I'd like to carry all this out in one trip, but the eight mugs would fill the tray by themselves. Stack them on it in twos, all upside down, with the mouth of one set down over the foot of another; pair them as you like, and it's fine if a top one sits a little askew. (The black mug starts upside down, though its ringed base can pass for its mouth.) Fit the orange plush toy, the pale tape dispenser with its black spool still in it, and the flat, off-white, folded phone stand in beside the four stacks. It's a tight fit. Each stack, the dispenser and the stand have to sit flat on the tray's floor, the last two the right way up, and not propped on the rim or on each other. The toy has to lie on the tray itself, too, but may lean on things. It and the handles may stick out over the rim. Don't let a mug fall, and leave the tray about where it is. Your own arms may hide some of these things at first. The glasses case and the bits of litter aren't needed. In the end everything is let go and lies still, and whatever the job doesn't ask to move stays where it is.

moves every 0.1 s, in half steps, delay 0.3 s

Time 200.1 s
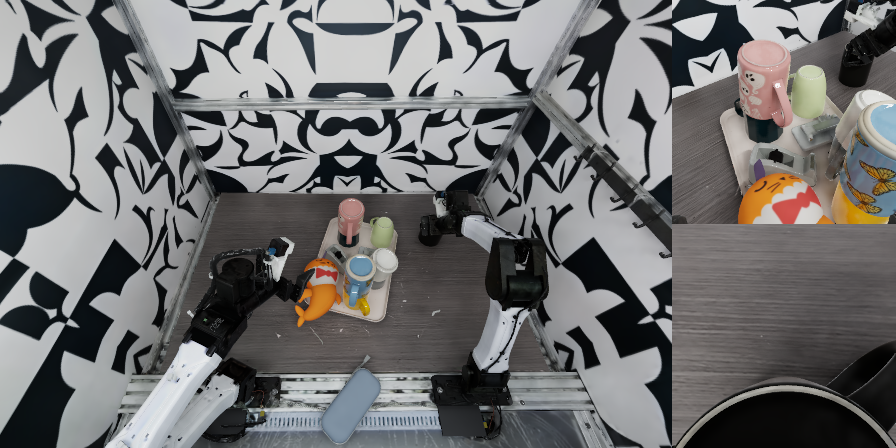C551 R593701414495582557600500509093 L481650347558530576579501439093

R500500500500500502460
R500500500500500502460
R502500500500500500460
R500500500500500502460
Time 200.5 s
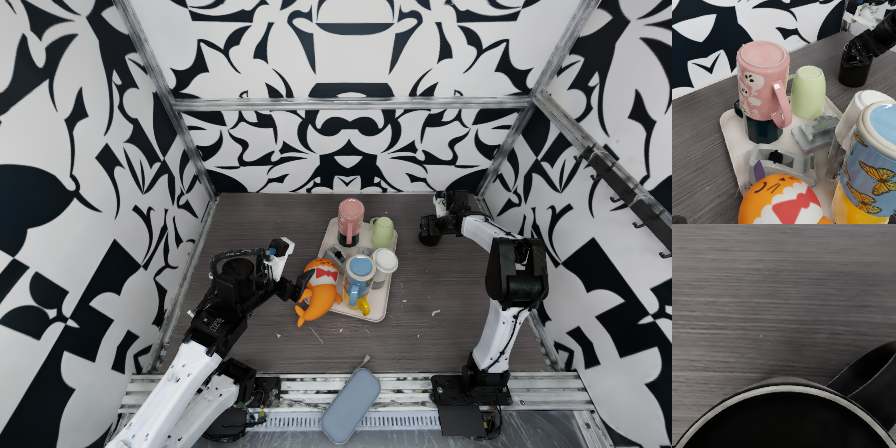C551 R593701414495582557600500509087 L481650347558530576579501439093

R500500500500500502460
hold
hold
hold
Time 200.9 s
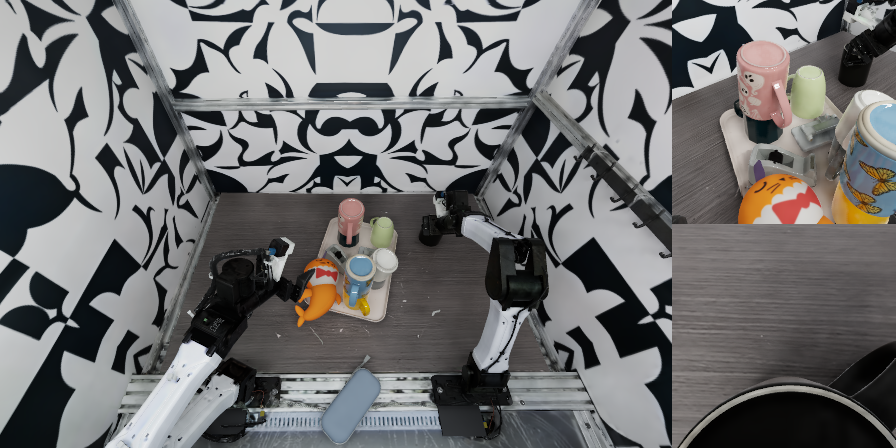C551 R593701414495582557600500509081 L481650347558530576579501439093

hold
R499464506504500501490
R500428512510500499490
R492386511510498499490
R488346515512498500490
R460324511516494500490
R431320503516490500490
R405332483510486499490
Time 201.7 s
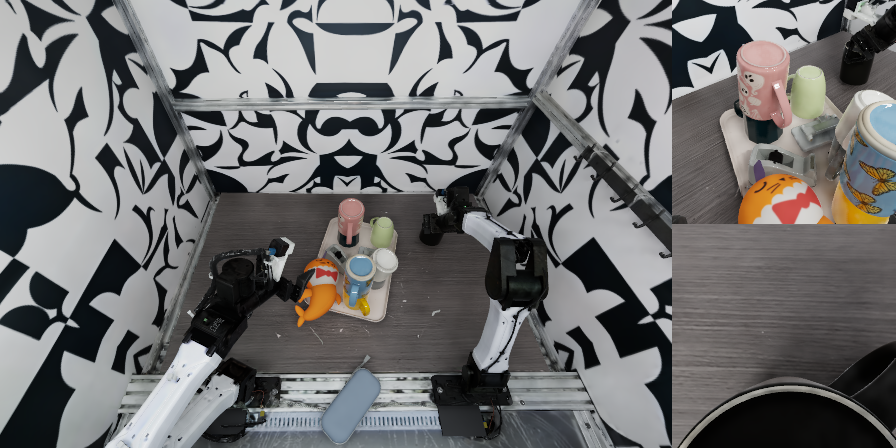C551 R593699414495584555600501509081 L481650347558530576579501439093

R399338472506486499490
R401346468504486501490
R406362467500488498490
R399410470498488498490
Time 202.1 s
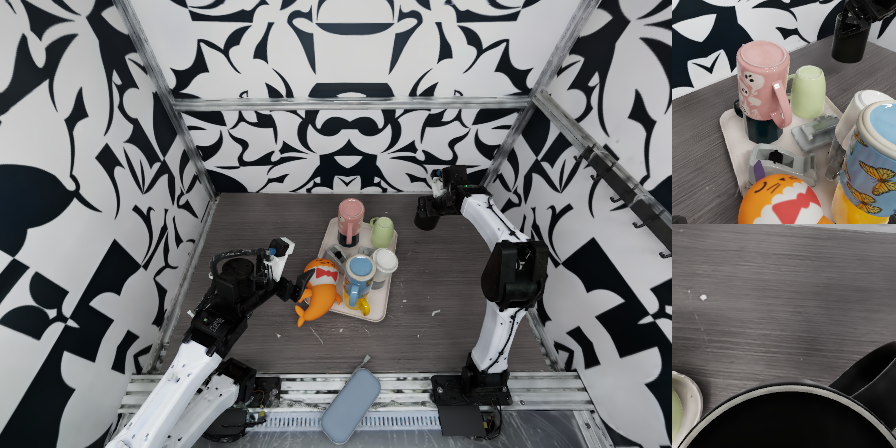C551 R582677417491582556599501515081 L481650347558530576579501439093

R389460473494488497490
R395516472493488495490
R408538479495490495490
R437530491503494496490
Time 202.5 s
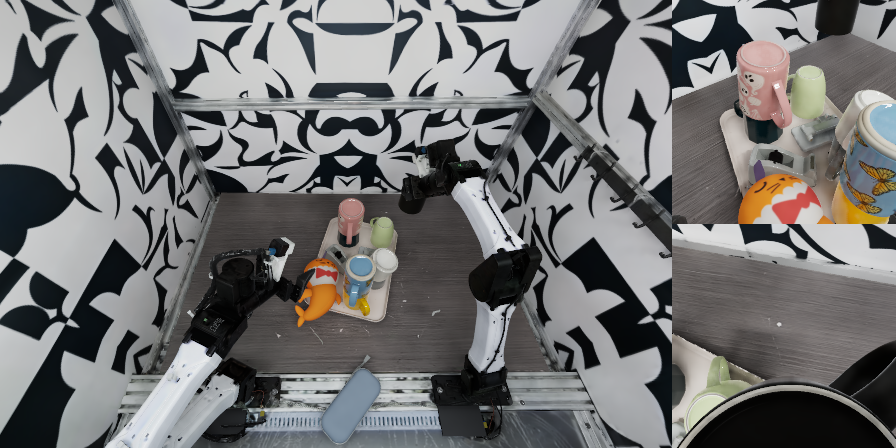C551 R563656415484580558597502524081 L481650347558530576579501439093

R455516504508498499490
R476496515514500500490
R491482521516502502490
R497474520516504500490
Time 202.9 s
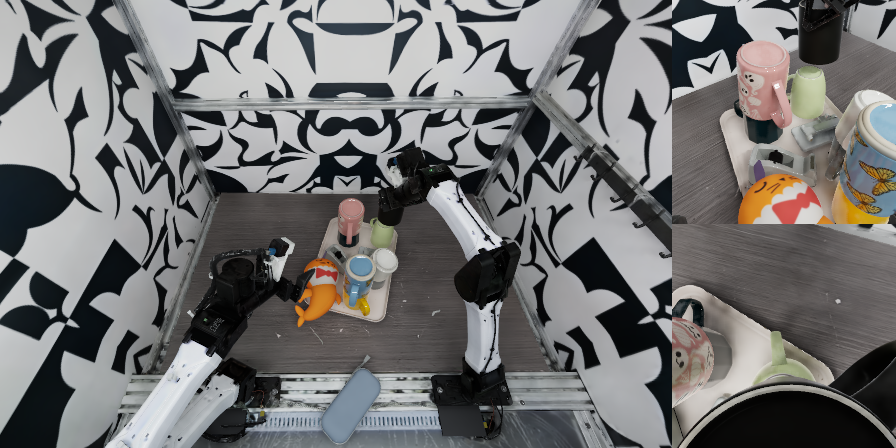C551 R547664409481585549595503533081 L481650347558530576579501439093

R500472516516502502490
R500474514514502500490
R498474514514502502490
R499472510512502502490
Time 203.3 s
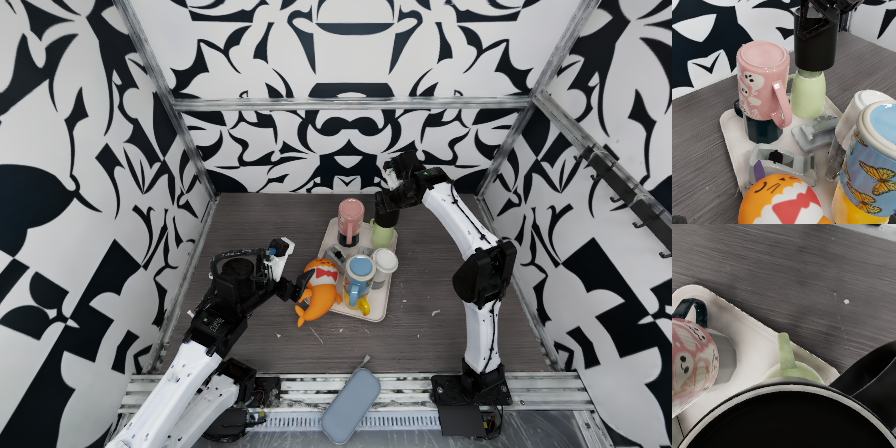C551 R545666410481585549595502532081 L481650347558530576579501439093

R499474506510500501490
R500478500508500501490
R498480498
R501480496
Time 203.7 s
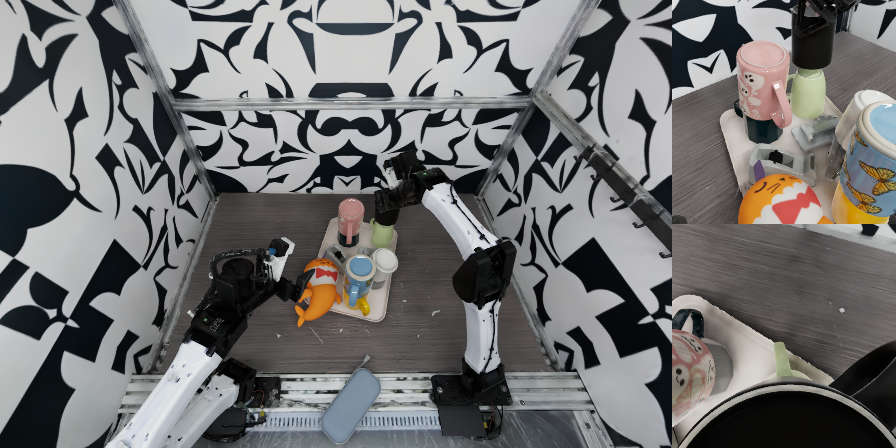C551 R545666411482584552595501532081 L481650347558530576579501439093

R501474496
R501476496
R500484498
R500496500
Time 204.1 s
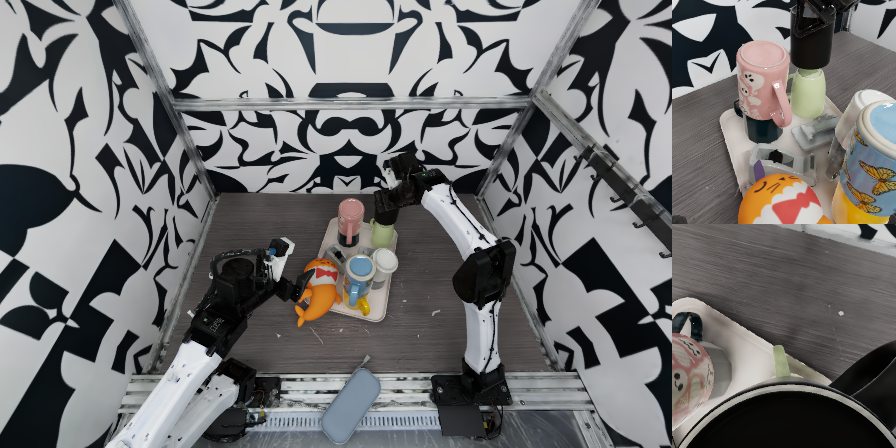C551 R545666412482583553595501531081 L481650347558530576579501439093

hold
R500506502
R500506502
R500506502
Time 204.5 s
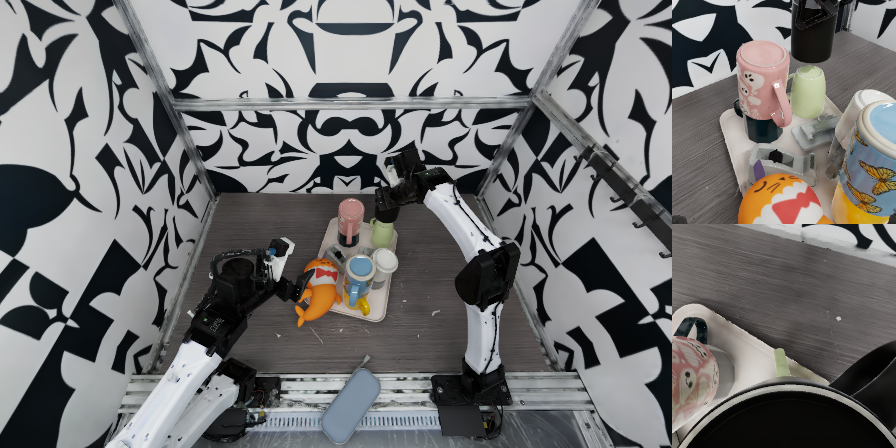C551 R545663411481581555595501531081 L481650347558530576579501439093

R500504502
R500504502
R500504502
R500504502
R500504502
R500504502
R500528502
R499548504
R500554502
R502546500
R499522504
R499514506506500503490
R499506504506500503490
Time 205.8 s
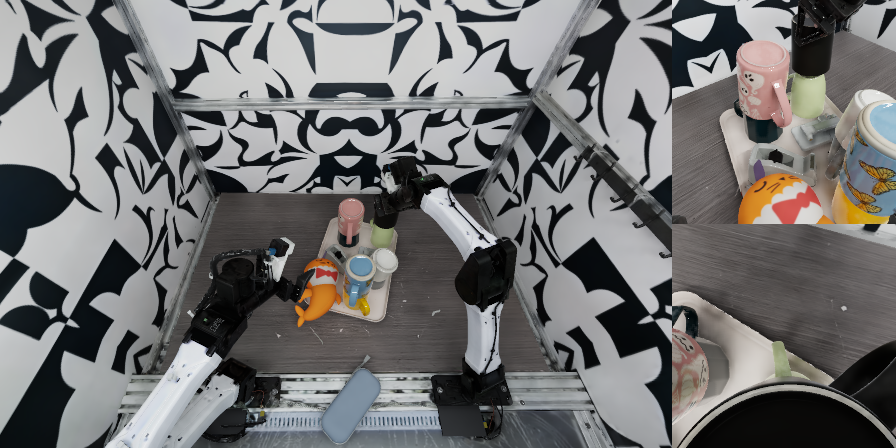C551 R545671411482584552595501531081 L481650347558530576579501439093

R500502502506500503490
R502506500
R503508496
R503506496
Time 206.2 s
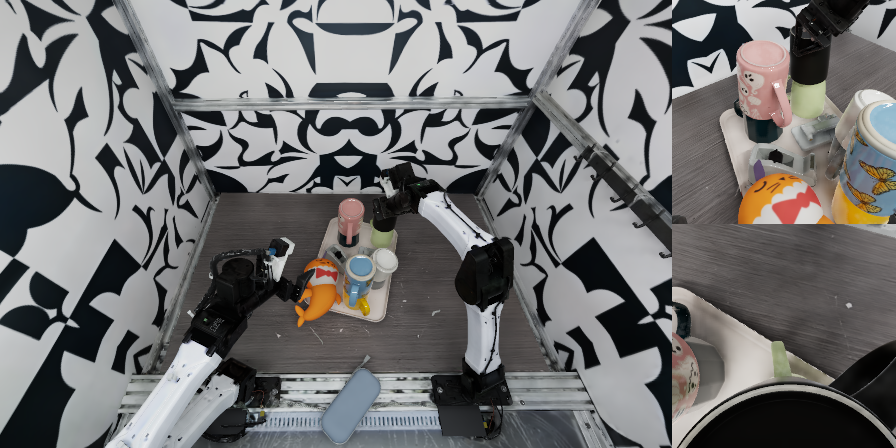C551 R545676412482583553595501532081 L481650347558530576579501439093

R503504496
R503502496
R503502496
R503502496
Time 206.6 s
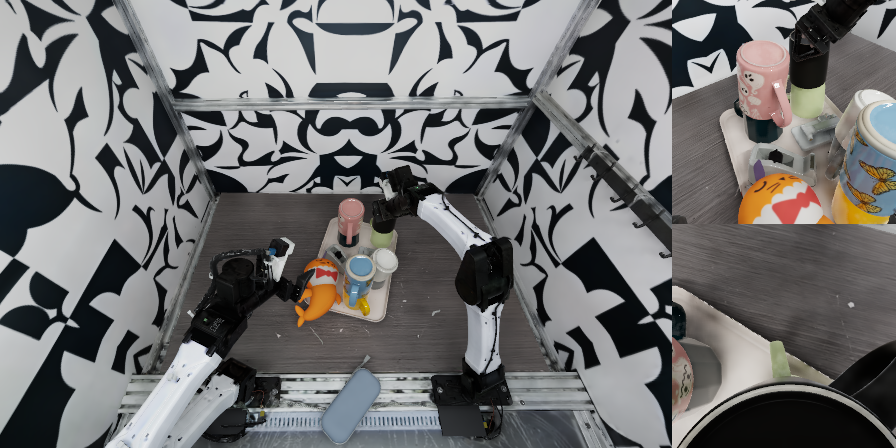C551 R545678412482583553595500531081 L481650347558530576579501439093

R503502496
R503502496
R503502496
R503502496
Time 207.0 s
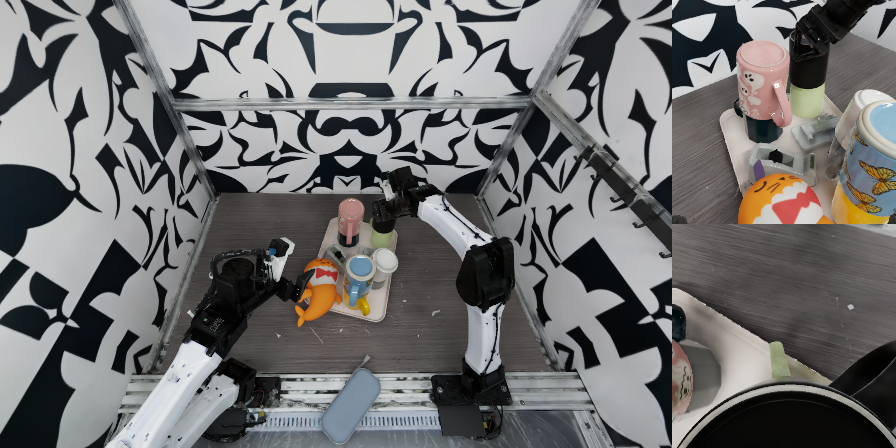C551 R545678412482582554595500531081 L481650347558530576579501439093

R501500496
R501502496
R499500496
R499500496
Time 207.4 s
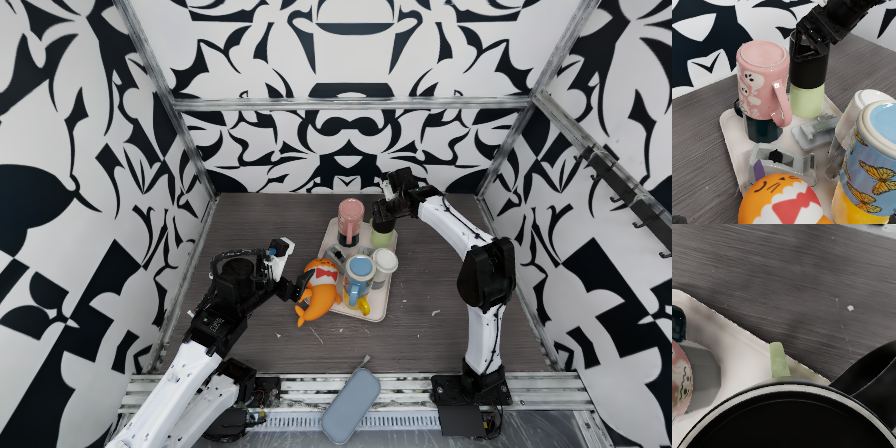C551 R545678412482582555595500531081 L481650347558530576579501439093

R501500496
hold
hold
R501502496
hold
R501502496
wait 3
R500502498498500500514
R500502498498500500514
R500502498498500500513
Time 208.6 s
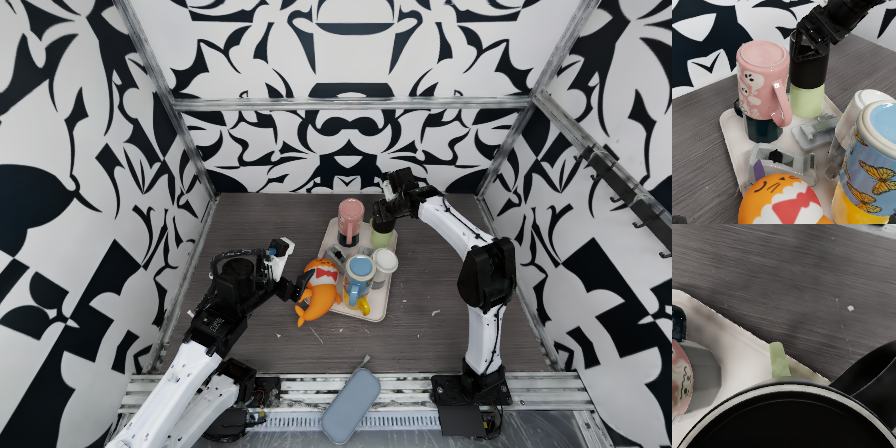C551 R545678412481582555595500531081 L481650347558530576579501439093

R500506498
R506490485
R513466467
R519438448
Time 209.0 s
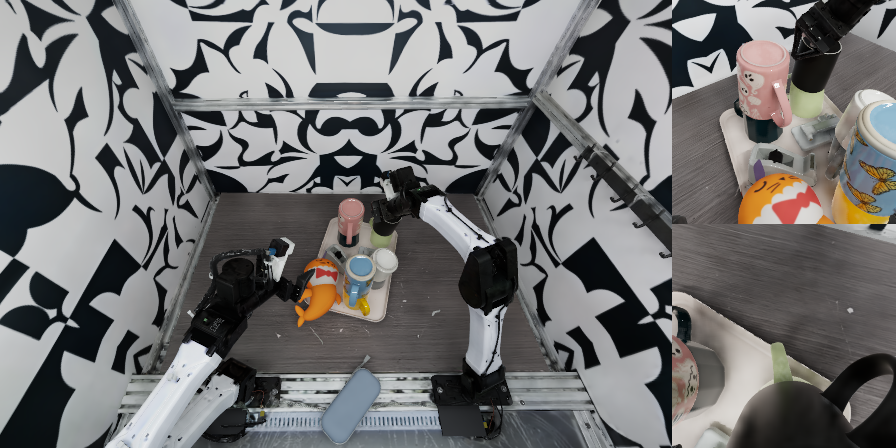C551 R545677412481581555595501532093 L481650347558530576579501439093

R523416436
R534422416502496500500
R542440401504492503500
R552474384509484505500
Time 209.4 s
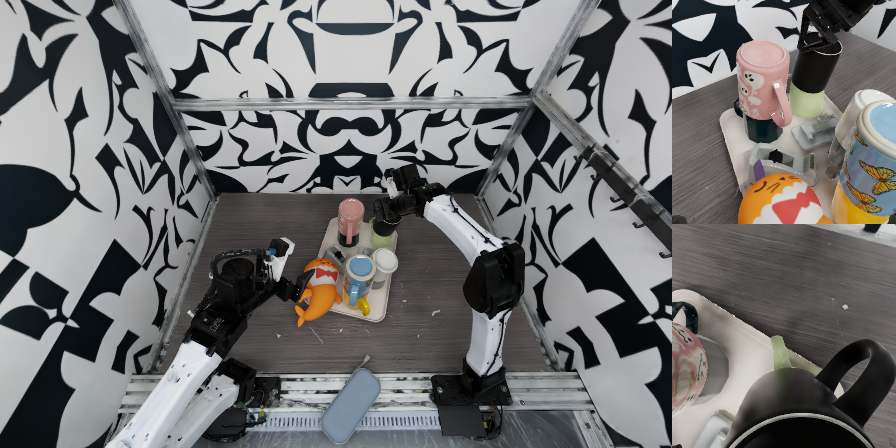C551 R546670408480580556595501532093 L481650347558530576579501439093

R554494384517478508500
R559504393523476511500
R552496402530474514500
R543486407534470515500
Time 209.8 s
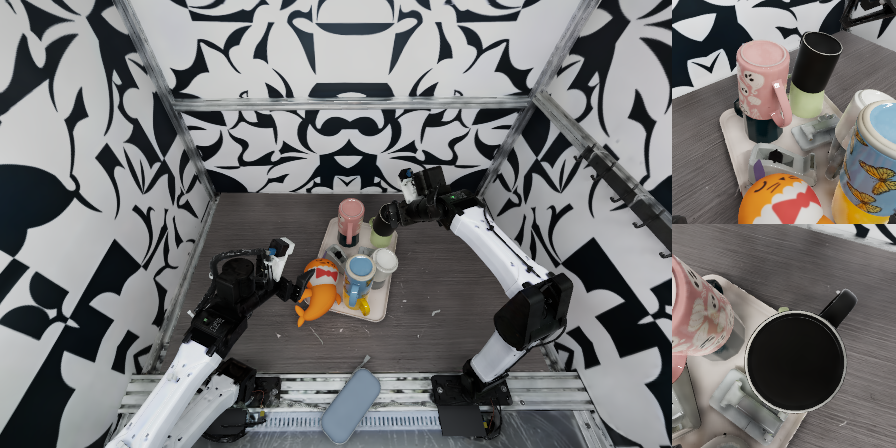C551 R553657390475576560593502536093 L481650347558530576579501439093

R541484405534468515500
R539486402534466515500
R538492398530466514500
R527498405526464514500
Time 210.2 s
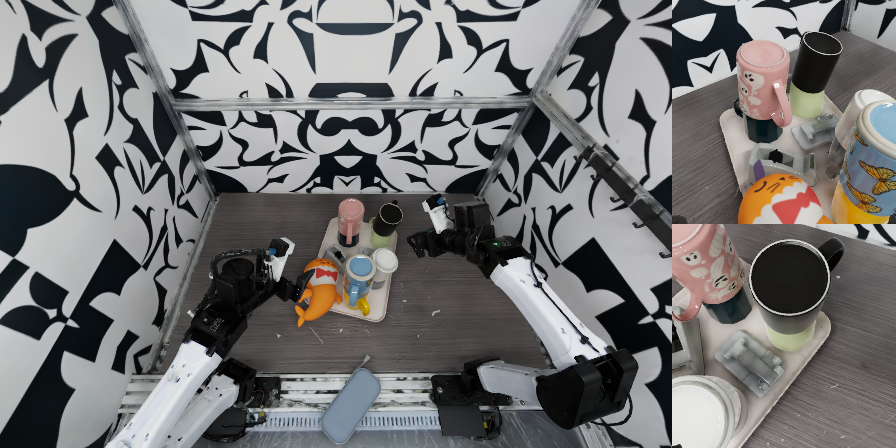C551 R564657372465567566590504544093 L481650347558530576579501439093

R518502412520464513500
R508514428511466510500
R498520439503468508500
R487522460497474508500
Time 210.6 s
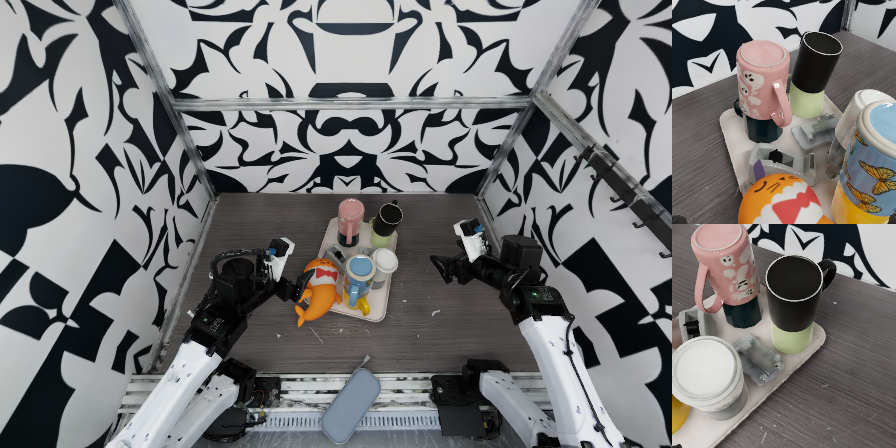C551 R575651354454546575585498553093 L481650347558530576579501439093

R485528476491480509500
R486528486489486507500
R491526493489492507500
R494526497489494507500
